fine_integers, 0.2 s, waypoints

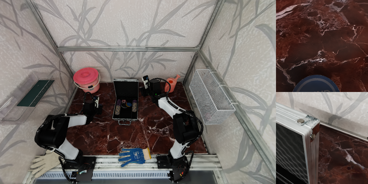R 485 -121 212, 78 43 -45, 48 -88 -1, 57. L 406 256 54, 78 -3 -62, -8 -100 -4, 46. Camera -123 -73 886, 64 -1 -77, -1 -100 0
48505,-12149,21163,-23966,-5997,-14747,5661,40646,25635,5360,-28182,1363,-13676,4561

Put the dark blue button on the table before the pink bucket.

48492,-12145,21160,-23966,-5996,-14743,5634,41446,29568,5225,-27799,91,-14386,4126
